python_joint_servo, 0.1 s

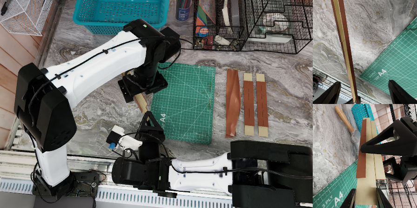R joints 86 111 51 15 75 -24, 189 51 110, 97 10 -20, 22 -36 91, 29. L joints -43 117 101 -83 -3 -71, 264 69 113, -9 15 -98, 45 -87 -18, 76. Camera -1 -3 721, 36 4 -93, 2 -100 -4
right.servo_j([1.498, 1.934, 0.892, 0.254, 1.307, -0.413])
right.gripper.move(0.029)
left.servo_j([-0.749, 2.043, 1.758, -1.446, -0.053, -1.238])
left.gripper.move(0.076)

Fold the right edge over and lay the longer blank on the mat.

right.servo_j([1.490, 1.921, 0.890, 0.225, 1.282, -0.359])
right.gripper.move(0.000)
left.servo_j([-0.705, 1.903, 1.605, -1.382, -0.040, -1.212])
left.gripper.move(0.064)
